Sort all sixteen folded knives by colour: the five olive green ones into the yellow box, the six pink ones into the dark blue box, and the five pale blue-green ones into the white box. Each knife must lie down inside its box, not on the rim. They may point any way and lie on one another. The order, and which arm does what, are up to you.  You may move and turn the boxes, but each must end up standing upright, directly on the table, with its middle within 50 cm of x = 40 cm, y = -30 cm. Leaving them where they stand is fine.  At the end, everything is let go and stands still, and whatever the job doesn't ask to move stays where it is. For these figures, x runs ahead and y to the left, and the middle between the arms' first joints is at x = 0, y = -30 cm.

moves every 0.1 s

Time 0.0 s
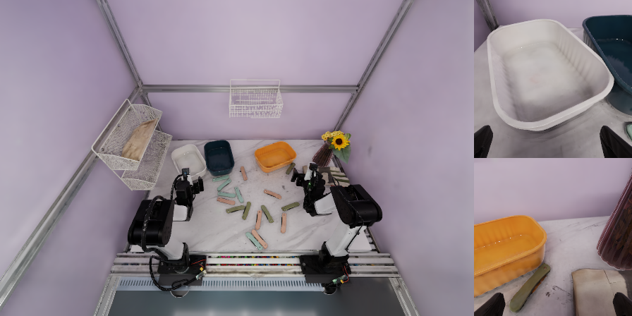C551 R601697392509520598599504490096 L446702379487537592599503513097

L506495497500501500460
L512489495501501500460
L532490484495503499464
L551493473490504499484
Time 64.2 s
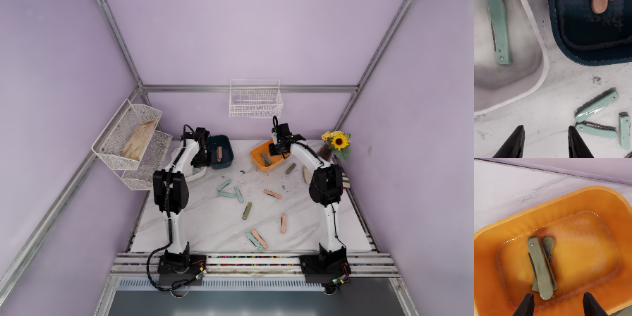C551 R563692421491584553599502515042 L468691387499599516599499512039

R566488480501555501500 L556500467510487502500
R568495478500556500500 L556499468511486502500
R568491477501556500500 L557499468512485501500
R563501477502552498500 L558511467511485501500
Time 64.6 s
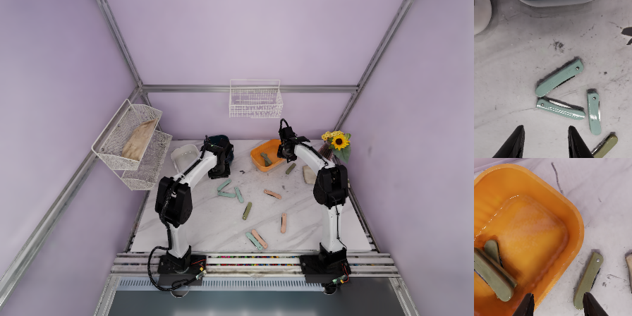C551 R581696415517587547594500465042 L490692373497598520598499517039

R559516477500548497500 L557523467510485501500
R544526481500535497500 L553538468509485503500
R531531487501524497500 L551546470508485504500
R519528493501514496500 L536538483508486503500
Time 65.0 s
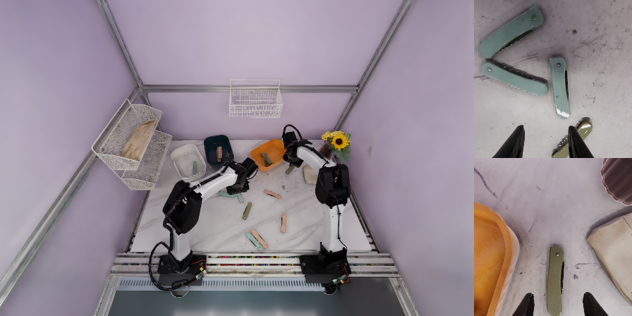C551 R592704409532588537577499437042 L510702358494597524597500523039

R511520499502508496500 L521531493507488503500
R508508503503505497500 L504517502506490502500
R507501503504503497500 L495508507506492502500
R507500502503503496500 L492507506504494503500
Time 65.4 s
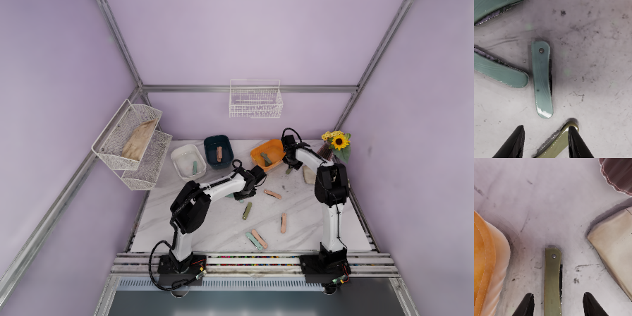C551 R593708409533587536575499434042 L515706357493596526595498530039

R508499500502502496500 L491507505503496504500
R508497501502502496500 L491507504503497504500
R508498500501502496500 L491508504503498504500
R507498500501502497500 L493507502502499504500
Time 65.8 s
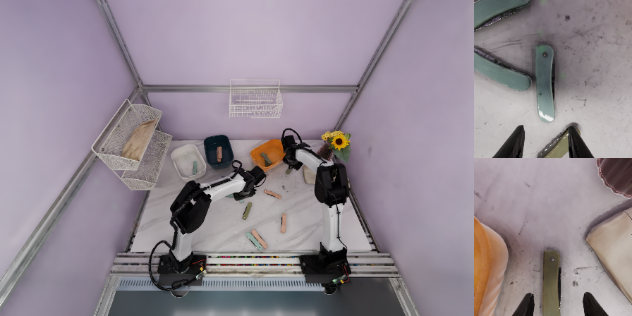C551 R593708409534586537574499433042 L515707357492596528595499532039

R505498499 L495505502501499503500
R503499499 L498502502
R502499499
R501497501
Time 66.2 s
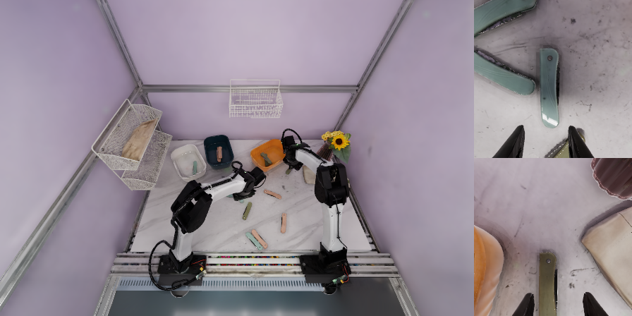C551 R595708409537586537574497432042 L513708358489595529594501533039

R500497501
R500497501
R499497501
R499497501
R499498500
R499497501
R499498500
R499498501
R499498501
R499498500
R499498501
R499498500
R499498500
R499498501
R497511504 L502513500
R494523507502499502500 L502526500500499499500
R493530508502499502500 L501532499
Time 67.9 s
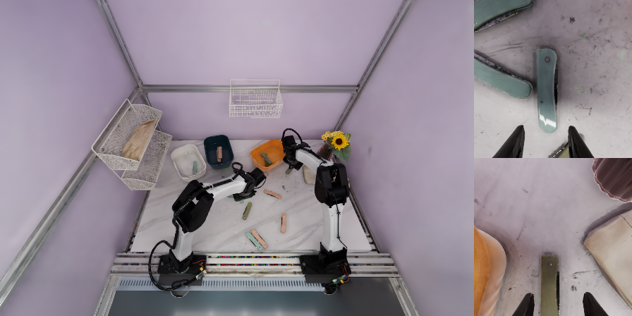C551 R594708410536585539573500432042 L514712358489595529594501533039

R493537506 L500532497
R495539501 L501521499
R496539498497499501500 L503513501501499498500
R497536496497499501500 L502510501
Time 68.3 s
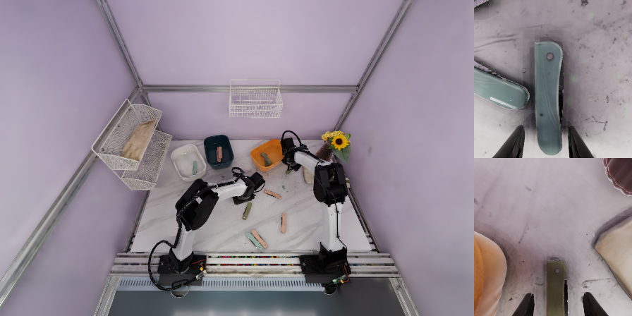C551 R594713412536584541573502432042 L513718358488595528594502533039

R497533496497499501500 L501511499
R497533495497499501500 L499512497
R497535494496499501500 L498512495
R498536493496499501500 L497512495
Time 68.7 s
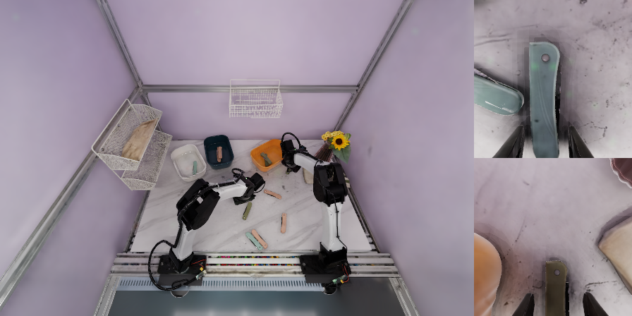C551 R594716412535584541573503432042 L514720358489595529594501534039

R498536493496499501500 L497514495
R497532493496499501460 L496514494499499500461
R497527494496498500460 L496514494499500500461
R497524495496499500479 L497513493498500500479
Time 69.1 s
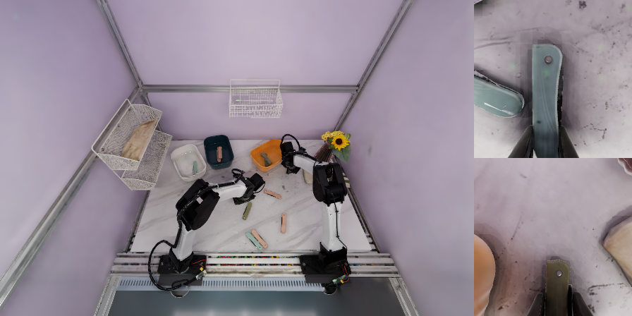C551 R594718411535584542573503432023 L514720358489594531594500534022

R498524494495499500479 L497514493497500500479
R498524493495499500479 L497514493497500500479
R498502496495499500490 L499496494
R498480499495499500490 L500479496
R499466499495499500490 L500466496
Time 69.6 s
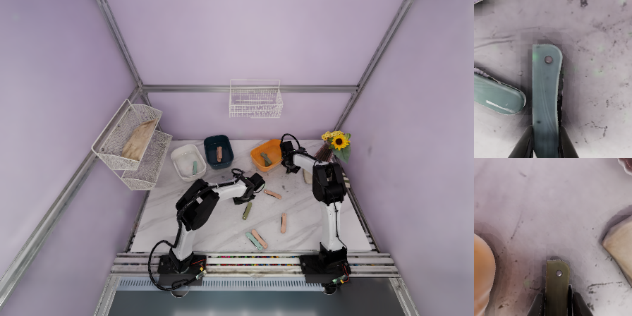C551 R594717412535585540573502432023 L514718358489595530594501534022

R499455499 L501454498
R499466497 L499462497
R500478493 L497473495
R500484494 L496483494
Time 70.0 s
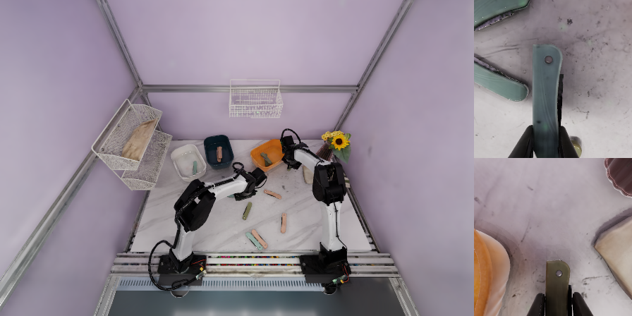C551 R594711412535586537574499432023 L514711359488595529594501534022

R499484497 L497488495
R499483500 L499488497
R498482501503499501490 L500488498
R498482502503499501490 L501488499
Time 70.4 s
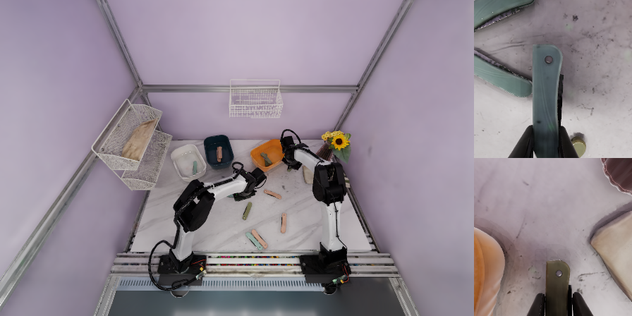C551 R594711411535586536574498432023 L514710358488595528594502534022

R498483503504499501490 L501490500
R499488503 L501495500
R500495502
hold
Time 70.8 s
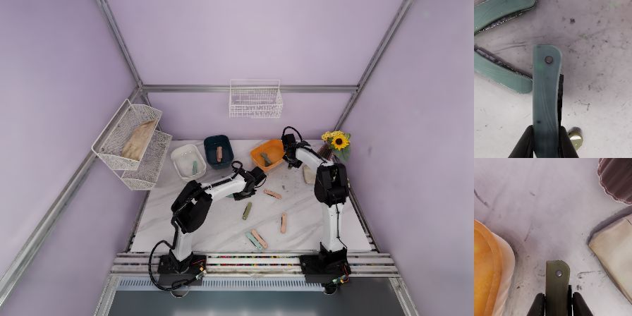C551 R594706411534585539574501433023 L514708358489595529594500534022

R500503501
R500503501
R500503501
R500503501
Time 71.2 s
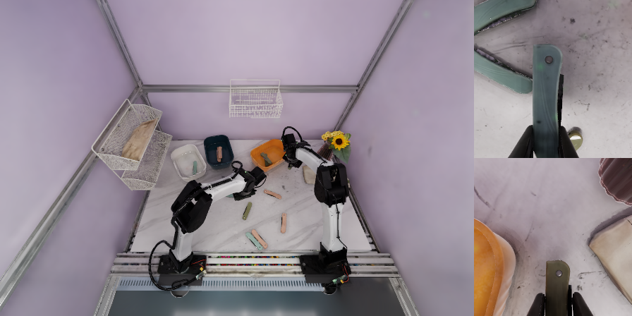C551 R593706411534585539574501433023 L514708358489595529594500534022

R500503500
R500504499
R500504499
R500504499
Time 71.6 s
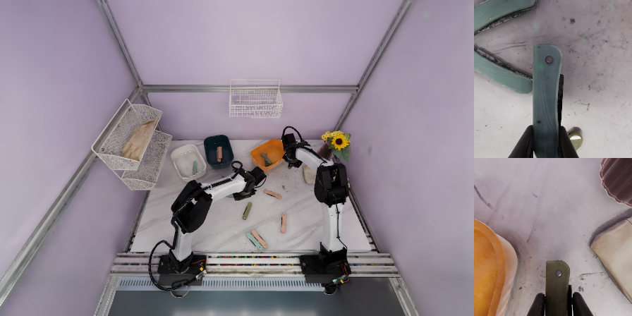C551 R593706412534585540574502433023 L514708358489595529594500534022

R500504498
R500504498
R501504498
R501504498
R501504498
R500504498
R500503499
R500502499
R500502499
R500489500501500500490 L495489504501500499490
R499476501502500501490 L490477508502501498490
R490455504503491501490 L470459521501503498490
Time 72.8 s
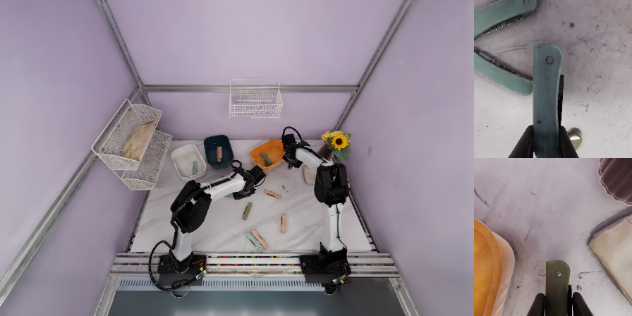C551 R593706411534586539575500433023 L513705359490595529594499534022

R479433509504483501490 L450444531499505498490
R464443516503469500490 L434453539496508500490
R452460519500459499490 L427472538493510502490
R444480517498452498490 L428496533489514503490
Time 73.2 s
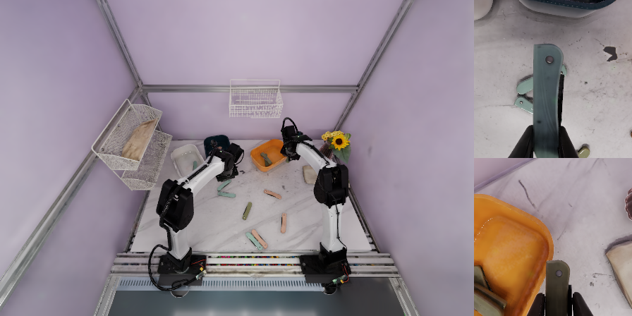C551 R584693417522585548590502456023 L491690375493595530593496536022

R441491518498448498490 L432509531487516503490
R440499520498447498490 L436513534488517502490
R439504522499446498490 L438514537489517501490
R439504523501446499490 L438512537490517500490
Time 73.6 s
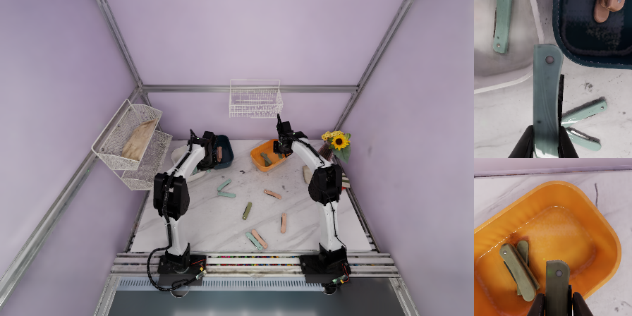C551 R568692424498586551600500503023 L467691388493597522596500529022

R439503519501446499490 L437509538491517499490
R449510512502455500490 L439514535491516498490
R460519505502464500490 L441521532490516498490
R475534496497476499490 L460538519490514498490
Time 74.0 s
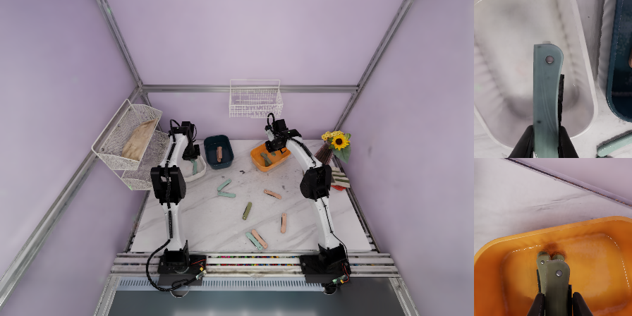C551 R555695429479585548591499542023 L444692404494598520598501521022

R483541498496485500490 L477552508490512498490
R488548500497492500490 L494561496491509498490
R491551500497495501490 L505564497493508497490
R492539501499496501490 L505553500496505497490
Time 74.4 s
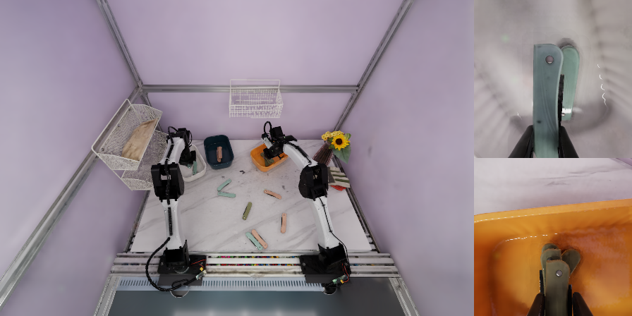C551 R554709427477588541588500548023 L440707403496599511599502515022

R491523505501497503490 L504540505499504498490
R493517503 L503525506500503498490
R495516499 L503518504
R495511498499498501521 L503513502500502498521
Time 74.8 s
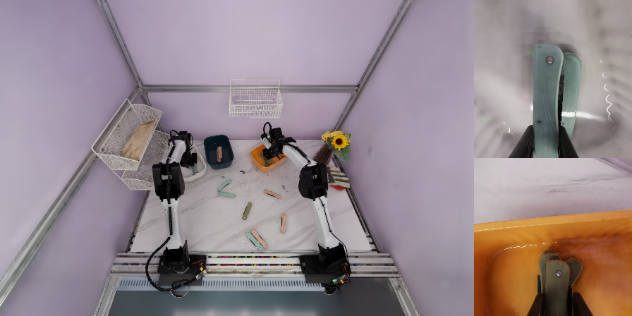C551 R553710429476587544587500549023 L440711404497599512599502514022

R495506499499498501521 L503509501500502498521
R495499498499498501518 L504504500499502499519
R495489500 L504498498
R493459494503500502500 L503483498
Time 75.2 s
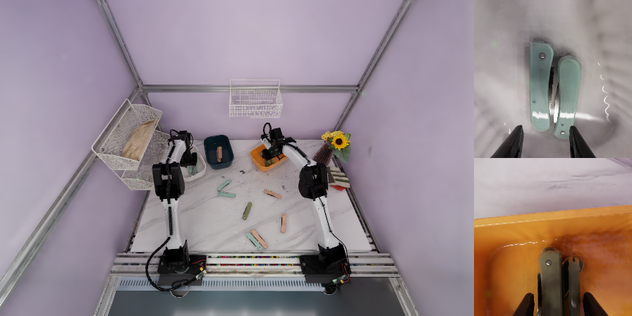C551 R553710428476587543587500549042 L440710405497599513599501514041

R490431489506502503500 L503469498499502499500
R483428464504510503500 L515456491503508498500
R477423444503518504500 L527451480504514498500
R473440427502524504500 L551465466506526497500
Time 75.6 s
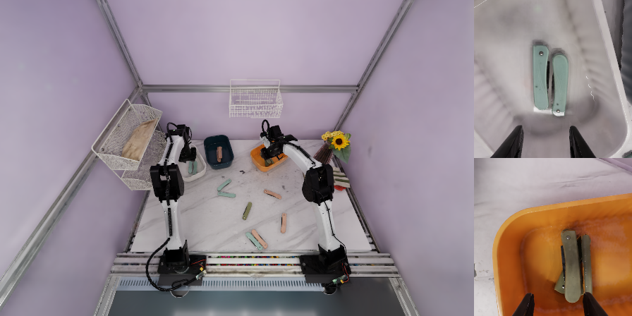C551 R548696415480588544591500542042 L442697403497598518600501508041

R471460425502529504500 L569474461510536495500
R476483426500533504500 L580489461513543494500
R481495430499536503500 L582497470516545494500
R483496432499537503500 L581509476518545493500
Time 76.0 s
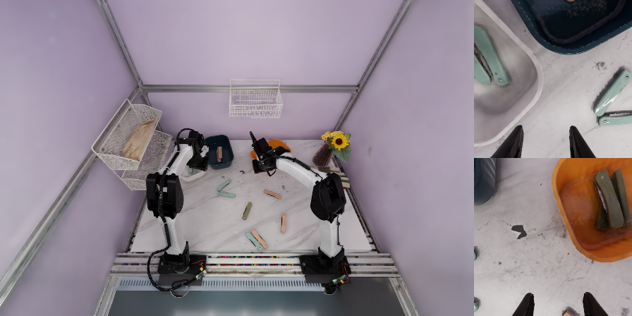C551 R537692388491590544598500520042 L466693387510597523595498469041

R484492431500538503500 L580516477519545493500
R486504427500539502500 L569527482517539493500
R488520424499539500500 L558534489515533493500
R491535424498539498500 L537529500512522494500
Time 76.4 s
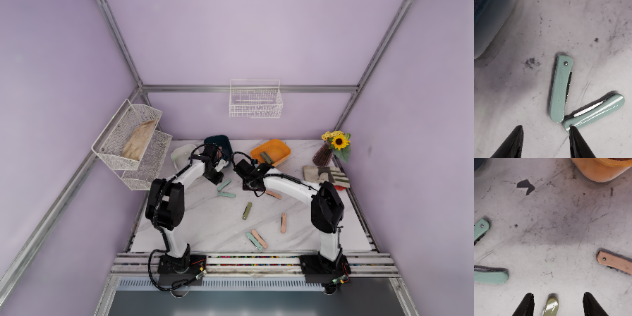C551 R528697363504591541600500490042 L485704377523594525577498436041

R492541428498538498500 L522522505508513495500
R498534449499532498500 L513510510507508496500
R504527467500525497500 L510508507504505497500
R509512486501517497500 L508510501501504497500
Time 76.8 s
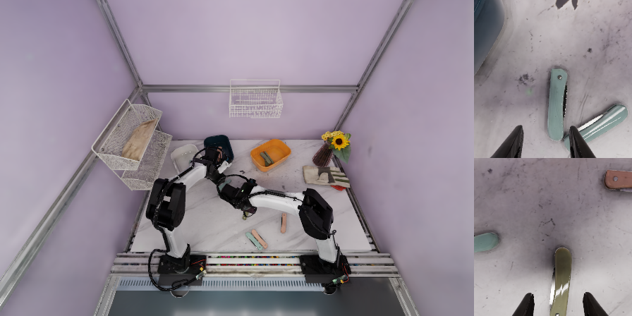C551 R522707345513592536594500467042 L487705380526591530573502432041

R511503498503512497500 L507511498499504498500
R511501501502507496500 L507512497499504498500
R510501501502505496500 L507512496498504498500
R510501502501503495500 L506511496498503498500
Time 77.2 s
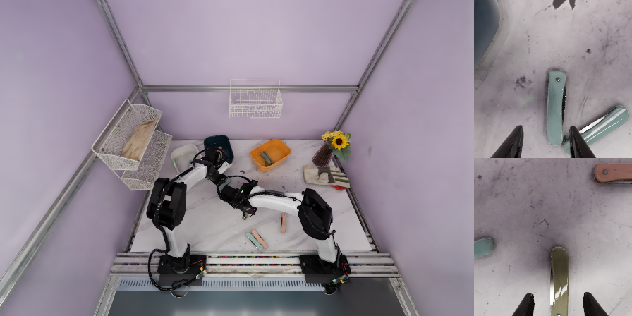C551 R523707344514592537592502460042 L488707379528591529572500431041

R509501501501502495500 L504506497
R508501501501501496500 L503501499
R505500501501501497500 L502499500
R502499501
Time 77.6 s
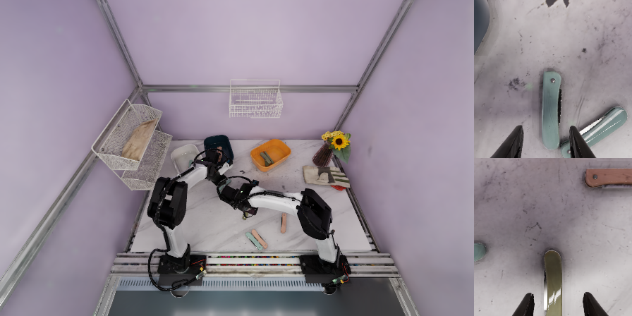C551 R525707345518591537591498459042 L489708379530591528571499429041

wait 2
R498499501
R498498501
R497498501
R497498501
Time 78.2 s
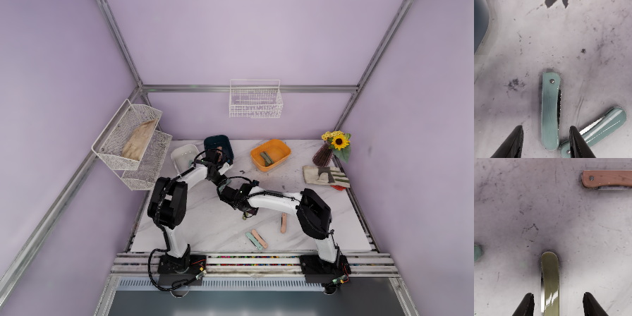C551 R526707345519591537591498459042 L489708379530591528571499429041

R498499500
hold
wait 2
R497514500 L502513501
R495528500 L504526501500501501500
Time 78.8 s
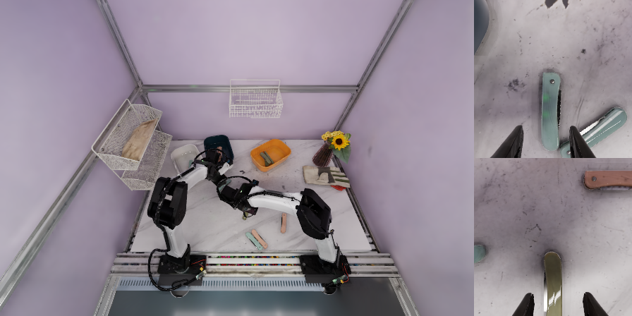C551 R525708345518591538591499459042 L489709379530591529571499429041

R495534499500501500500 L505533501
R498536498 L504532501
R498526498 L502521504
R498518499 L501513506504500500500
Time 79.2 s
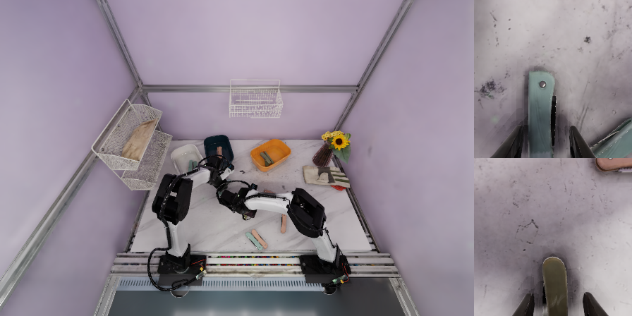C551 R524717345520591537591497458042 L490718377530592526570498428041

R499515498 L500511506504500500500
R501515497 L499513503
R502517496 L499514502
R502517496 L498516499
